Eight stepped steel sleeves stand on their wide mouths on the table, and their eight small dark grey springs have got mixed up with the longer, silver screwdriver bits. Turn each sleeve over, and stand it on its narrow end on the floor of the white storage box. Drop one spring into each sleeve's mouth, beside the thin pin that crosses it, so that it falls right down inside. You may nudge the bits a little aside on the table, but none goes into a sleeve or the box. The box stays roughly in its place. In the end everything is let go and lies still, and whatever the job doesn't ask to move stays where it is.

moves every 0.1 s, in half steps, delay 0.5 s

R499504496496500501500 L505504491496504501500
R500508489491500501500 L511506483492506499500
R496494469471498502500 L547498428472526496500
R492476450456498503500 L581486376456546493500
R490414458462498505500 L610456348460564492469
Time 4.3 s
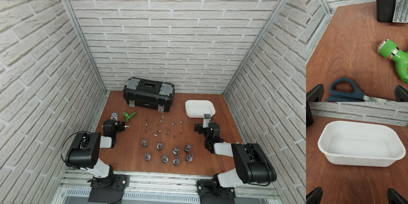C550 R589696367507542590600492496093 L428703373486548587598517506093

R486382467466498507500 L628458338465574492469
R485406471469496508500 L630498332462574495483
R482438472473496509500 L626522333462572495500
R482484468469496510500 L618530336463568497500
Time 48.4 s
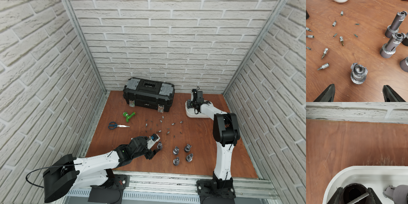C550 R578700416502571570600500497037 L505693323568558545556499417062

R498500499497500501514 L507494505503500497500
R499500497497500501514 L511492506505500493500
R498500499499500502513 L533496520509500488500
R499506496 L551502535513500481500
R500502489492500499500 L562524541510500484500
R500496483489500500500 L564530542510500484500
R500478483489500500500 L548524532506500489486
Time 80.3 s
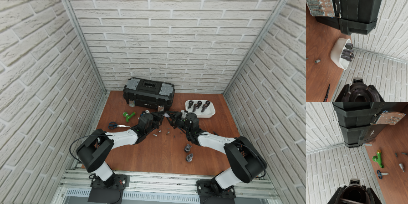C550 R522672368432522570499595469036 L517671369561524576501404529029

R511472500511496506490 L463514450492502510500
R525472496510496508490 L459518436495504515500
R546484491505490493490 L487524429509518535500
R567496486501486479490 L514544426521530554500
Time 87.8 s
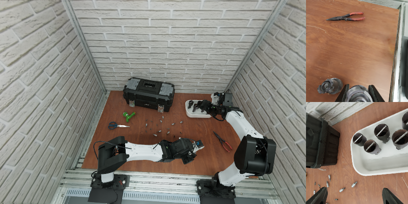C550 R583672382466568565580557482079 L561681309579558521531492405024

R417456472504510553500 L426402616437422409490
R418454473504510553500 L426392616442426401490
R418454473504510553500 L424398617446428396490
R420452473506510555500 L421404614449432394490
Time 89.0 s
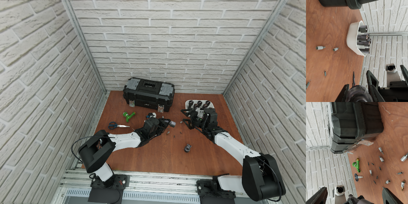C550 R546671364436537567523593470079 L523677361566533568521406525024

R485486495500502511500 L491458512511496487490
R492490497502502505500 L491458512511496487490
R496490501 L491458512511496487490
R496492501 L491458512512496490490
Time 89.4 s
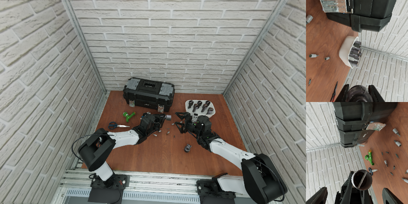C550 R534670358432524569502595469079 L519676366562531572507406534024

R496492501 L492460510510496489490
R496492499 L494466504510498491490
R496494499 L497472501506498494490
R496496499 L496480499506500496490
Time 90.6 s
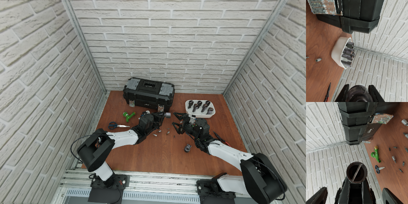C550 R533669358432521570499595470079 L518671368562524575501404530024

R496496505
R480498525501502503500
R463500544503504503500
R449504558503502503483
R445498563504502501483
R461488550506502502490
R473486535
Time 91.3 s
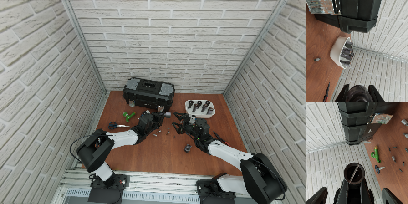C550 R532669358432521570499595470079 L518671368562524575501404529024

R486488521504500501460
R492490516504500501460
R493492512502500501460
R494498511500500500464 L501496503
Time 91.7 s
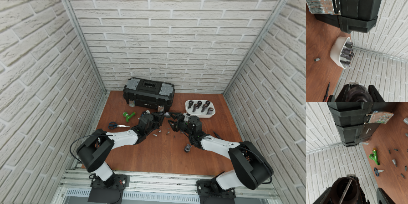C550 R524673365432523570499595468063 L518671368562524575501404529024

R494498511500500500464
R494498511500500500464 L501496503
R495498509 L502496501500500500540
R497498508 L502496501500500500540
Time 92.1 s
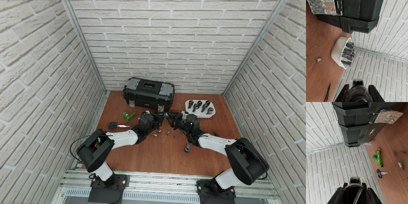C550 R523672366432521570498595470037 L518672368562524575502405530024

R501496504 L502498501500500500540
R499478504505500504490 L503512499496500505519
R501474504507500505490 L490512486494500504514
R499472504509498505490 L477514470492498505505
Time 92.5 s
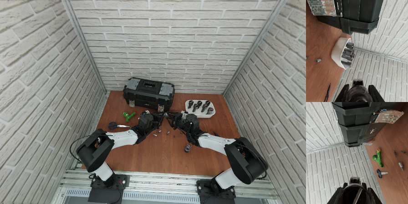C550 R523672367432522570499595469037 L517671368561524575501404529030

R511470500508496507490 L463514450494502511500
R527474495508494507490 L455518435495504515500
R546490489503492492490 L481528434509516535500
R565502485497488478490 L512548436520528558500
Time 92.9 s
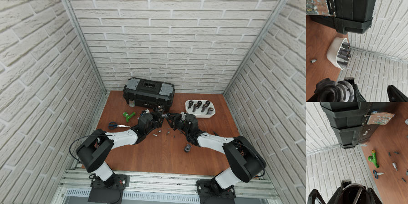C550 R523676367433526569501594465037 L517668369562521576499404527080

R586506486499478449490 L538576435527538578482
R599510491500470423490 L546592431530542589482
R612502515509466410490 L551582429533546592490
R619496524513466405490 L553572430535548591500
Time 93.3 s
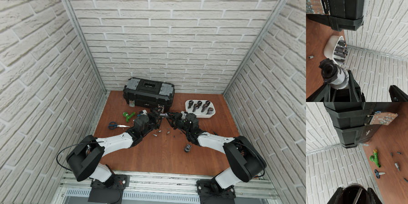C550 R525674368432525569500594466037 L512660362563515576498402521080

R625504526512464402490 L554560432538550588500
R627520526507466398490 L550562433540550589500
R631536532501470396490 L552564432544554586500
R635540534499472396490 L554566432547558583500
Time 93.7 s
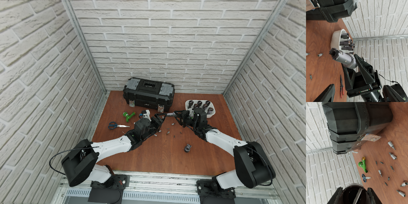C550 R542673372439543567528590467037 L520664352569523568532405499062

R638532537499474396490 L557580436551558578500
R640518542503476397490 L558592434553562572500
R639514550507478398490 L560620432556562569500
R637514556512480402490 L564638436557562567500
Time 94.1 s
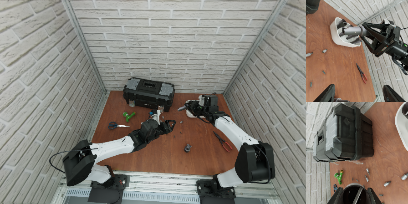C550 R562667383457560568569570482037 L530661342576530558556424466062

R605544551512486426490 L561658437557562567500
R574566548514492450490 L557664436553562566500
R537592533511494474490 L540634447539548552500
R515614516506496489490 L528604457523534538500
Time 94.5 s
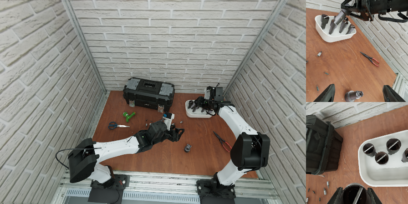C550 R585668394488571569597524492037 L542666332581538545558461428062

R508614503499498496490 L511568474508518524500
R507600498499498497490 L503552486499508515500
R506574500 L497550490495504513500
R506556500503498499490 L495552490495504515500
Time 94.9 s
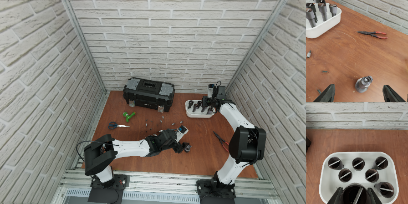C550 R595675399502569572600501496037 L550684324580550534543493410062

R506546500 L493556489492504516500
R505546498 L493556489492504516500
R505544491498500499490 L491552488493502514500
R505542487494500500490 L491536490493502512500
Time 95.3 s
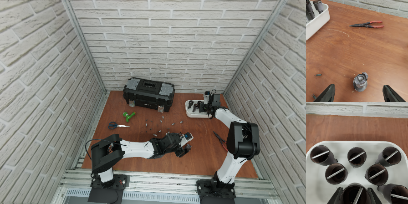C550 R595692398502572570600501497037 L552686322580550532538500407062

R505532487494500500490 L493520491495502507500
R506526489 L494512494
R504524489 L497506497
R504524489 L496506499
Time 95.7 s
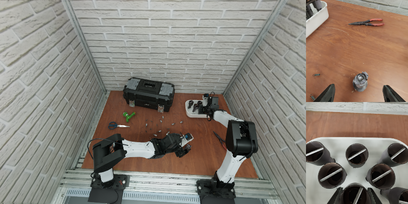C550 R595697399502570571600500497037 L552690322579553531537500407062

R506524489 L498504499
R504524489 L498504499
R504522489 L498504499
R505518491 L498504499
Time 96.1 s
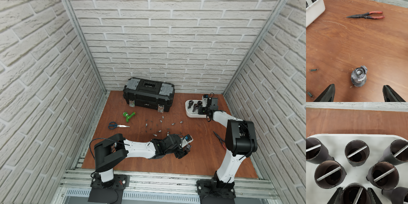C550 R595698399502571570600500497037 L552692321577556530536500407062

R504508495 L498504499
R501504496 L498504499
R501504498 L498504499
R499504497 L498504499
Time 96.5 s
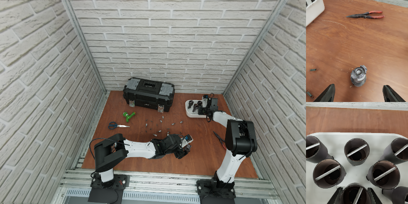C550 R595700398502572570600500496037 L552692321577556529536499407062

R499504497
R499504496
R499504496
R499504496
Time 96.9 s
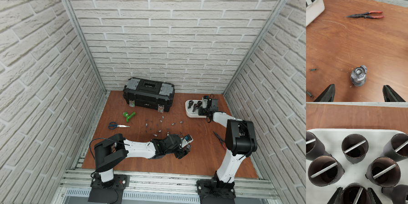C550 R596700398502572570600500496037 L552692321577556529536499407062

R499504497
R499504497
R499504497
R499504497498500499514 L503498503
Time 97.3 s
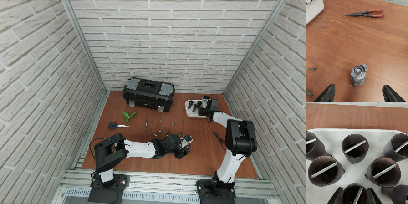C550 R596700398502572570600500497037 L551693321577557529536499407062

R499502497498500499514 L508500503501500498500
R501504498498500499513 L526512511502500494500
R500508494 L546520519503500491500
R500502489494500500500 L561532524503500491500
R499496485491500501500 L571526528505500487500
R500480483489500500500 L561508524507500488486
R500460483489500500500 L548496519506500489486
R498428482491500501500 L533480514503500491460
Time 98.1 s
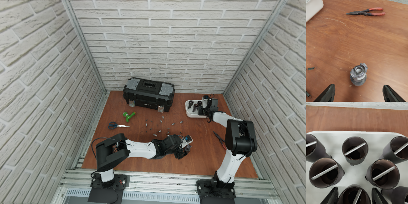C550 R596700399502571571600500497049 L553698321576558529536499407062

R498400482491500501500 L526474511503498491460
R482368472490504516531 L518474509503500492466
R466354460488506528531 L516476508505500493477
R444370454493510544517 L518476509503498492477
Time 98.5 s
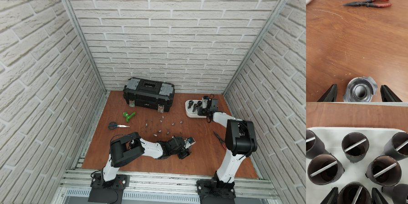C550 R596701397502574567600500497049 L559707324576558529536499407049

R428392453496510554500 L518476509503498491477
R418438449494510559500 L516474508504500495490
R411464451493510561500 L512474507
R408476448492508563500 L503442510494492494490
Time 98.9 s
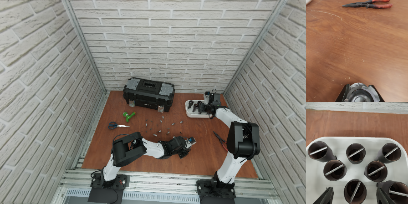C550 R595684397500574567600503496079 L560707324576558529536499407024

R410484442490508562500 L493410514484484490490
R413478447492510563500 L471358539462460469490
R413472454495510562500 L452306562446438449490
R413468454497510563500 L443276588439422427490
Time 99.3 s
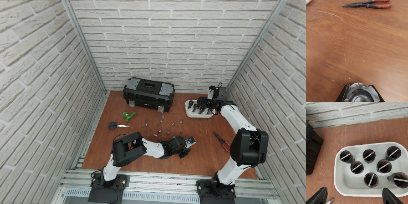C550 R587671393487571569596526491079 L561707324576558529536499407024

R414468456499510561500 L430278605437412416490
R416468455499510561500 L420332603435414415490
R417464458499510561500 L417386595432418416490
R419462460499508563500 L417422589434426412490
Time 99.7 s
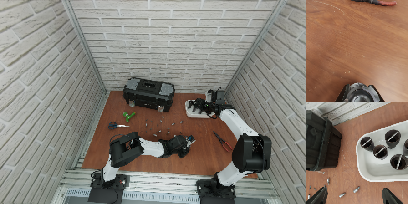C550 R576672385471569566585551485079 L557701325573562529547485413024

R421460461499508563500 L418424592439430404490
R421460461499510563500 L417410595446432396490
R421458459499510563500 L418392598453432389490
R423456460501510562500 L419384596458432387490
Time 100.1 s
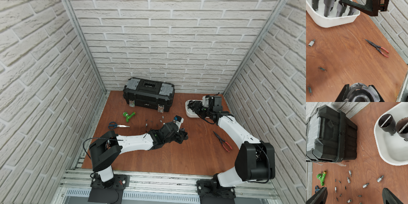C550 R564671378457560567567571480079 L546678340576547545565443450024

R427454461503510563500 L417388594457432389490
R428454464502512565500 L430400577471444409490
R432452465502514565500 L441410564485456431490
R439456468502514560500 L463414538502474454490
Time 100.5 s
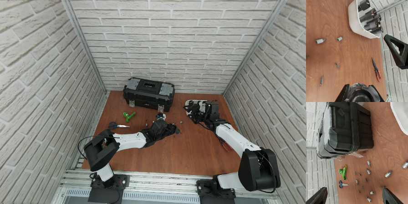C550 R553670371445548568544586475079 L532683353569544557553415501024

R447458470502512554500 L479418522513486471490
R462472476500508536500 L488420515518492479490
R474488478500502519500 L489420513519494481490
R490492488499502508500 L489420513519494481490
